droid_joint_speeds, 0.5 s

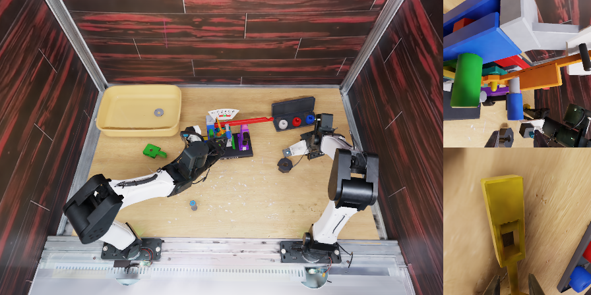R joints -8 105 60 -19 -5 -114, 409 -342 27, 44 2 -90, 85 30 43, 24. L joints -48 88 44 25 -13 -74, 336 -3 180, 79 -52 -33, 6 -46 89, 29. Camera -137 -15 981, 49 2 -87, 2 -100 -1

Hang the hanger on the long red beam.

[0.00, -0.01, 0.00, -0.01, 0.00, 0.00, 0.75, 0.00, 0.00, 0.00, 0.00, 0.00, 0.00, 0.68]
